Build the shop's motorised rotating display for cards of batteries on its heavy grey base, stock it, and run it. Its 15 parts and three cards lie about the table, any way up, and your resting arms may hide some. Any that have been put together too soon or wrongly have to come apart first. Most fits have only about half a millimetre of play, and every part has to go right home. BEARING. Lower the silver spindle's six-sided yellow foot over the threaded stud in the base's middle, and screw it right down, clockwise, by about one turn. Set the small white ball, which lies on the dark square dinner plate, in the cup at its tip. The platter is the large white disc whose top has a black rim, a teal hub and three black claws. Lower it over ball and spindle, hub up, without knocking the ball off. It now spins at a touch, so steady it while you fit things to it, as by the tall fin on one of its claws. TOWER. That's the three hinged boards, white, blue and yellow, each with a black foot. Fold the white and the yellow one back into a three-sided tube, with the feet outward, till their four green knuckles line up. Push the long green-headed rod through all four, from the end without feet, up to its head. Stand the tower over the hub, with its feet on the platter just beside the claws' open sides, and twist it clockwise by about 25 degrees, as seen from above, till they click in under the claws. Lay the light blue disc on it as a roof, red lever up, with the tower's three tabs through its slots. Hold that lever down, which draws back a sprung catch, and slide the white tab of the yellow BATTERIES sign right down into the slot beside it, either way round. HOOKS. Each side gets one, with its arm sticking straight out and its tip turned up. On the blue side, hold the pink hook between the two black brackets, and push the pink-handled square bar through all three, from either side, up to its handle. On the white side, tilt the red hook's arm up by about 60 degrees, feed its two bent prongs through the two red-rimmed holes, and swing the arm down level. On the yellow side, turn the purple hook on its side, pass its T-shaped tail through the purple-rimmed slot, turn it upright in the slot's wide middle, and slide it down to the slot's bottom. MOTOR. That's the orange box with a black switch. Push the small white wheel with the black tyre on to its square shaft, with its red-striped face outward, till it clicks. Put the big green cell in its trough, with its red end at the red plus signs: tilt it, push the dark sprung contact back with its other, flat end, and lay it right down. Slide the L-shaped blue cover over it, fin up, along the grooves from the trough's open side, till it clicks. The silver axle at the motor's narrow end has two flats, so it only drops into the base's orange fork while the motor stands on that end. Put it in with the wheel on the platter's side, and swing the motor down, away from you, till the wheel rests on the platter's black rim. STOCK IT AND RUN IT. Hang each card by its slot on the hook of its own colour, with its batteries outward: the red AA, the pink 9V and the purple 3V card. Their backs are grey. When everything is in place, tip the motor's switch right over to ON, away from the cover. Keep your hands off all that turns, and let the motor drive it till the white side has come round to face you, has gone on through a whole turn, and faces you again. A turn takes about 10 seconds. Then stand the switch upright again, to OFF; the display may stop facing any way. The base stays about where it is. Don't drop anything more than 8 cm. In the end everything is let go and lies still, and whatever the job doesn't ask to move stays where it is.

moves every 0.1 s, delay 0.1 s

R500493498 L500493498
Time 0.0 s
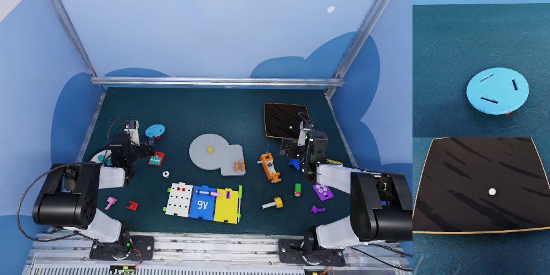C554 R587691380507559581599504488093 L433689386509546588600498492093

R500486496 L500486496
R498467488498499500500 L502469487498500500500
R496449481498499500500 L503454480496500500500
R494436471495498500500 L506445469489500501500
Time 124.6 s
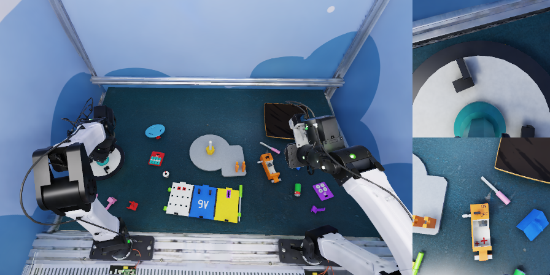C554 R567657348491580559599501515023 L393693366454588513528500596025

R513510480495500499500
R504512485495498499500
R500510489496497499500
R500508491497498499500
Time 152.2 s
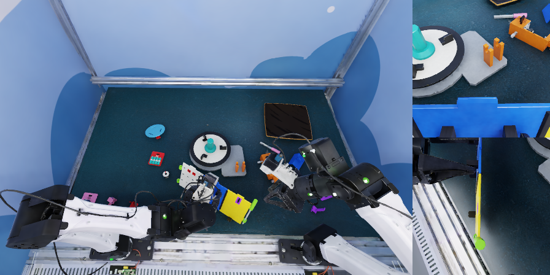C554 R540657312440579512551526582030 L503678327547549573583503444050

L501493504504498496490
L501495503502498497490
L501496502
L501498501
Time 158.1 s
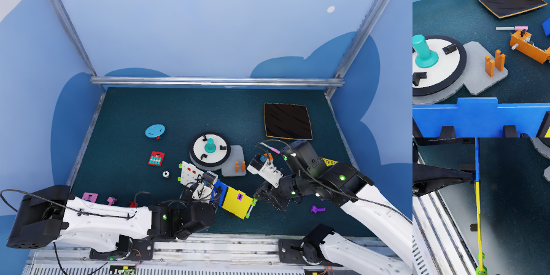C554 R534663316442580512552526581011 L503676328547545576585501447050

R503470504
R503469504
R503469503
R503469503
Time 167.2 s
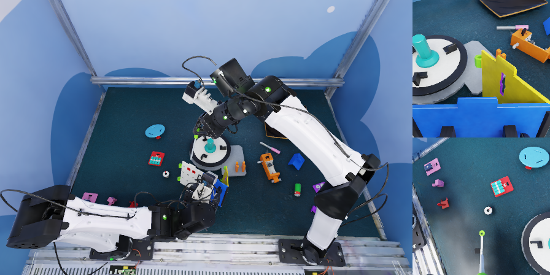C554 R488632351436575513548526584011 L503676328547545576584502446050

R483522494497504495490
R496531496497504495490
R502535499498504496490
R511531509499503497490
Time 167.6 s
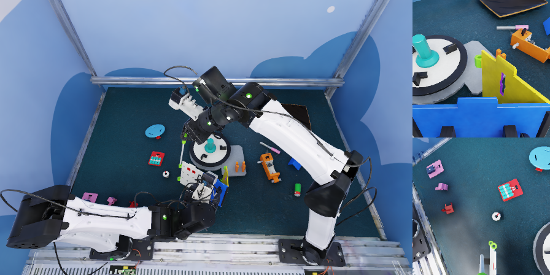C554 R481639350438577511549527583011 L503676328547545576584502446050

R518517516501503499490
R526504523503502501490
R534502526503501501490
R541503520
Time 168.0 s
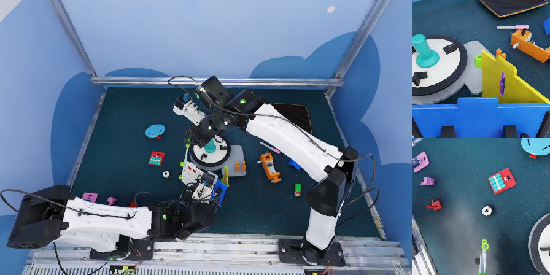C554 R484647355440579512553528580011 L503676328547545576584502446050

R544505513
R546504501501497500490
R546503494501497500490
R534500491501497500490
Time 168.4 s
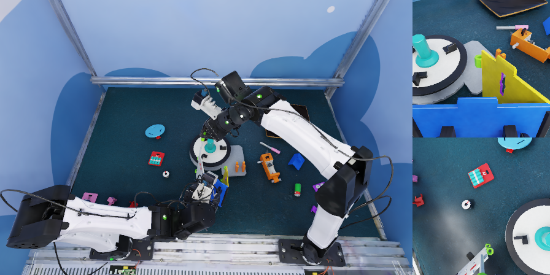C554 R496650361440578514554527579011 L503676328547545576584502446050

R529499486501496500490
R526501484500496499490
R526504482498497498490
R525503482498498498490
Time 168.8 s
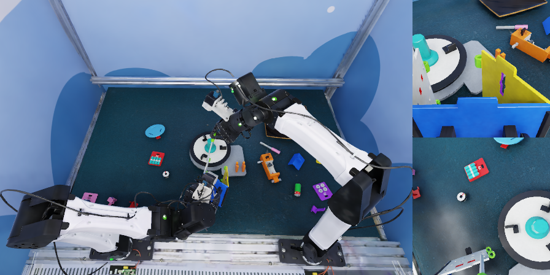C554 R503649359438577516553526581011 L503676328547545576584502446050

R522503481497498498490
R519504482497498498490
R517504482496498498490
R517505481496498498490
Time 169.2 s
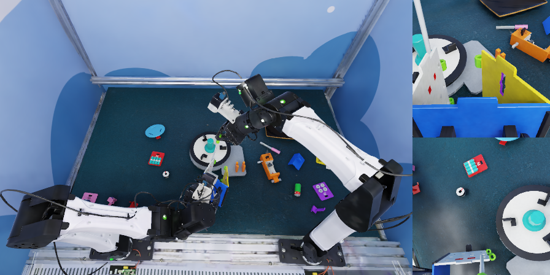C554 R507648357438577517552525582011 L503676328547545576584502446050

R516505482496499498490
R516505481496499498490
R516504481496499498490
R515505483495499498490
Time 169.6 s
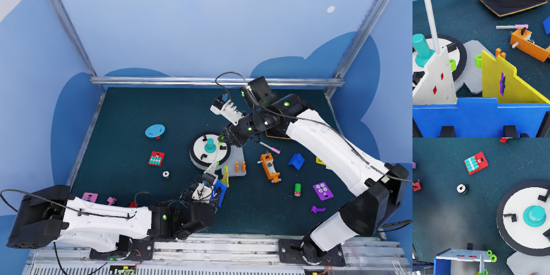C554 R508648355438577517552524582011 L503676328547545576584502446050

R514505484495499498490
R514506484495499498490
R513507485495498497490
R513506485495498497490
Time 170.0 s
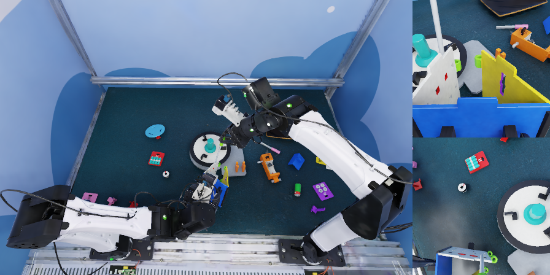C554 R509648354438577517552524582011 L503676328547545576584502446050

R512506486495498497490
R512506486495499497490
R512506486495499497490
R512506486495499497490
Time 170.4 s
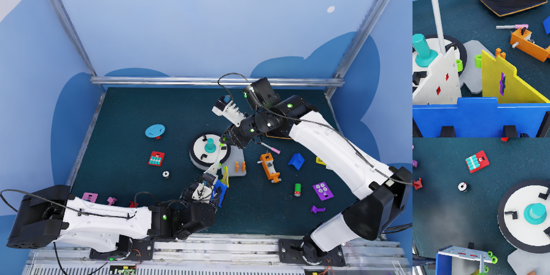C554 R510648354438577517552524582011 L503676328547545576584502446050

R510506487495499498490
R507506490496499498490
R504505494497499499490
R501503497
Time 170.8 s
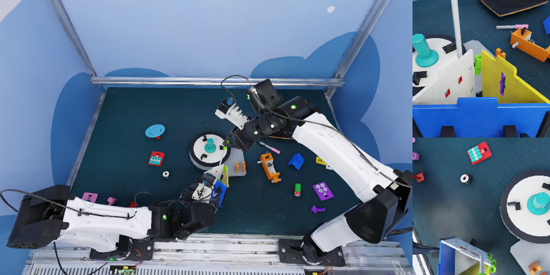C554 R512649351439578514552526581011 L503676328547545576584502446050

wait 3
R499500501
R499499503499500499490
R498496506
R498492509
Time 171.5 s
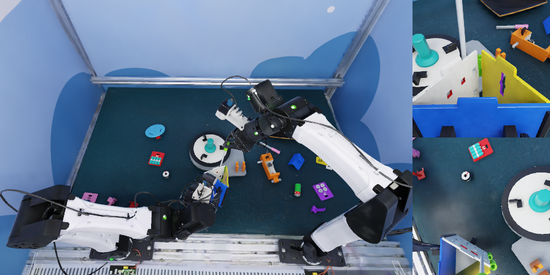C554 R512649351439579513551527581011 L503676328547545576584502446050

R498485511
R499481512
R500479512
R502480511
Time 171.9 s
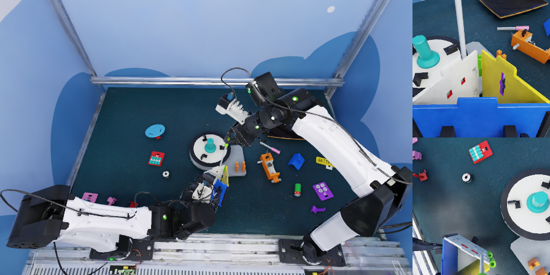C554 R513644353440579512552528581011 L503676328547545576585502447050

R505488507502500499490 L501503499501501499490
R507494504503500498490 L502505498
R508500496507500496490 L503511497505501497490
R509501491511500495490 L504518496509501496490
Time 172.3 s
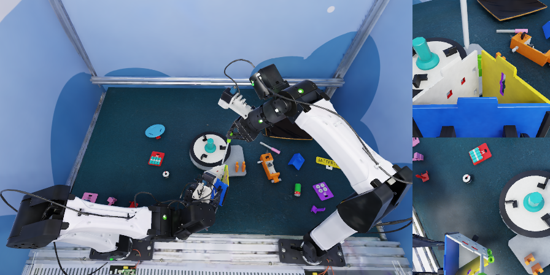C554 R515641353440580511552527581011 L503675328548543577585500447050

R509503487515500494490 L505524495512501495490
R506501489519500494490 L508519496514501492490
R502499499517501495490 L509504498511500490490
R499501505516503495490 L509497498510500488490
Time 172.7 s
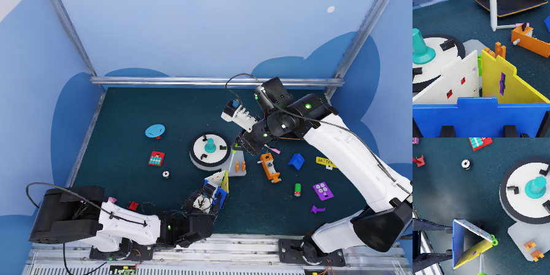C554 R518643344445582515551519584011 L504685327548535580584506447050

R497503508515503496490 L506499498508501490490
R496506505514503496490 L504505497508501493490
R497500508513504498490 L502502497506501494490
R497497512512505500490 L503499497505501494490
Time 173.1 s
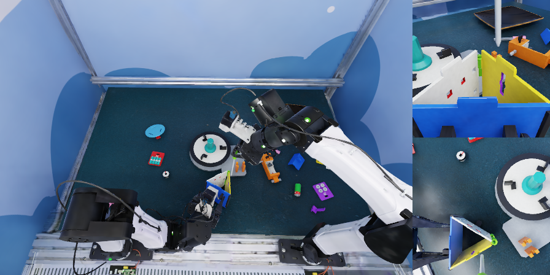C554 R518647341450584521550509586011 L506687326550525583585504447050

R497497513510505500490 L501500497504501496490
R496500511509504500490 L500504497503502498490
R495498511508504501490 L499504497
R496498511507504501490 L499505498
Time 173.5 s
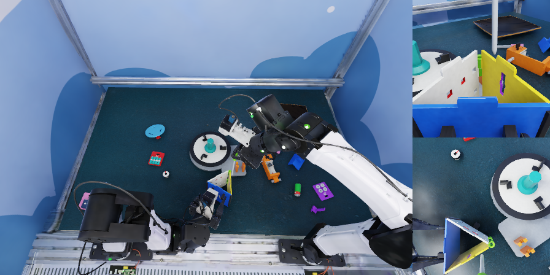C554 R518648341452584524551504586011 L507686326551520584585502448050

R496497513507504502490 L499506497
R496497512507503502490 L498508497
R496496512507503502490 L498508498
R495494512507503502490 L498507498
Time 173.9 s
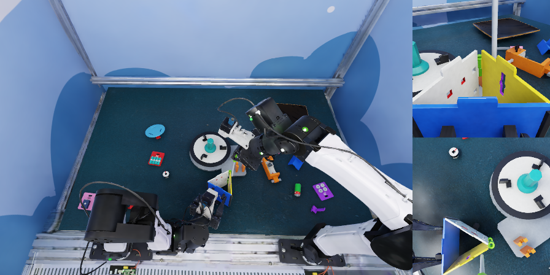C554 R518650341452584525551504586011 L507687326551518584585500448050

R495493512507503502490 L498507497
R496493511506503502490 L498507497
R496493511506503502490 L497506497
R496493510506503502490 L497507497500502502490
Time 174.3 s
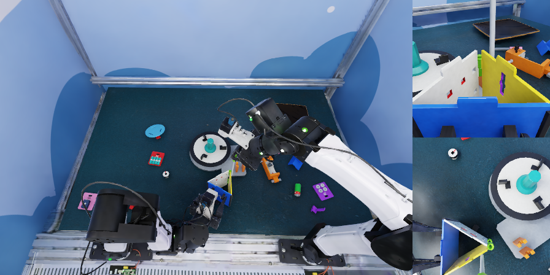C554 R518650341452584526552503586011 L507687326551518584585500448050

R497494509505503502490 L498506497
R498495506503502501490 L500504498
R499498504 L501503498
R499499502 L501503499
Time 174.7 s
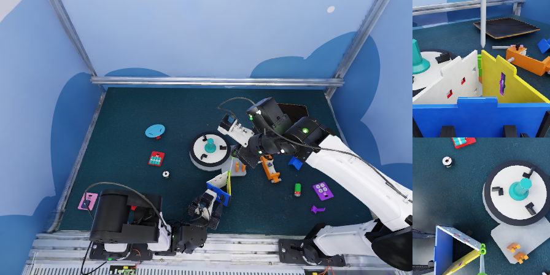C554 R517649343451582531553500585011 L506688326552518584585501448050

L501503499
L501502499
L501503499
L501502499
L500502499
L500502499
L500502499
L500502499
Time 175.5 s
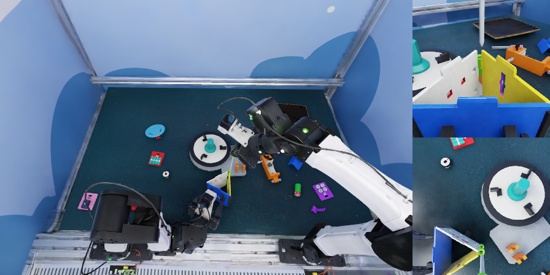C554 R517648344451581532554499584011 L506688326552518584585501447050

L500502499
L500502500
L500502500
L500502500
